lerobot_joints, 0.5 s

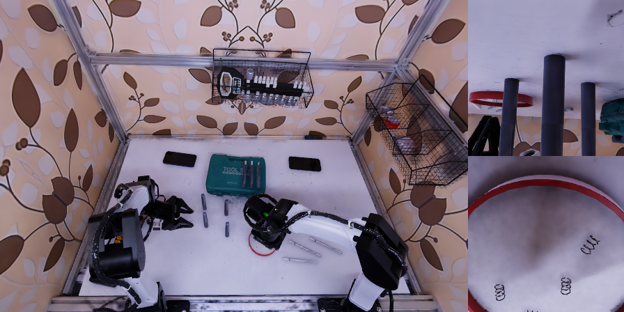R joints 52 102 68 -51 1 84, 208 -41 50, 7 7 -100, -53 -84 -9, 21. L joints 10 97 58 -59 49 -84, 277 221 88, 5 -76 -65, 99 9 -4, 46. Camera -107 92 909, 63 -3 -77, -2 -100 3
{"right_j1.pos": 51.8, "right_j2.pos": 101.9, "right_j3.pos": 68.4, "right_j4.pos": -50.9, "right_j5.pos": 0.7, "right_j6.pos": 83.7, "right_grip.pos": 23, "left_j1.pos": 9.6, "left_j2.pos": 97.5, "left_j3.pos": 58.4, "left_j4.pos": -58.6, "left_j5.pos": 49.4, "left_j6.pos": -83.7, "left_grip.pos": 49}

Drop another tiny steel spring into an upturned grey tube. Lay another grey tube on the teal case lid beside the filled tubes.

{"right_j1.pos": 50.4, "right_j2.pos": 105.5, "right_j3.pos": 68.0, "right_j4.pos": -50.6, "right_j5.pos": 0.0, "right_j6.pos": 80.9, "right_grip.pos": 22, "left_j1.pos": 3.4, "left_j2.pos": 96.3, "left_j3.pos": 54.8, "left_j4.pos": -47.2, "left_j5.pos": 49.7, "left_j6.pos": -93.2, "left_grip.pos": 50}
